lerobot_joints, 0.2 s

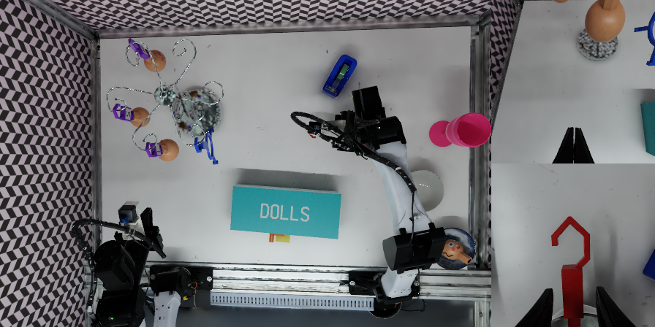R joints 11 127 109 -64 -20 -73, 439 -154 69, 4 35 -94, 100 -9 1, 41. L joints 10 44 52 -53 6 7, 234 326 217, 70 0 -72, 0 -100 0, 0. Camera 377 -4 1071, -2 10 -99, -1 -100 -10
{"right_j1.pos": 10.9, "right_j2.pos": 127.2, "right_j3.pos": 109.2, "right_j4.pos": -64.4, "right_j5.pos": -19.7, "right_j6.pos": -73.2, "right_grip.pos": 43, "left_j1.pos": 9.5, "left_j2.pos": 43.6, "left_j3.pos": 51.8, "left_j4.pos": -53.2, "left_j5.pos": 6.4, "left_j6.pos": 6.8, "left_grip.pos": 0}

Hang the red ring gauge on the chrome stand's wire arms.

{"right_j1.pos": 10.9, "right_j2.pos": 127.2, "right_j3.pos": 109.2, "right_j4.pos": -64.4, "right_j5.pos": -19.7, "right_j6.pos": -73.2, "right_grip.pos": 43, "left_j1.pos": 9.4, "left_j2.pos": 43.0, "left_j3.pos": 51.4, "left_j4.pos": -52.6, "left_j5.pos": 6.2, "left_j6.pos": 6.7, "left_grip.pos": 0}
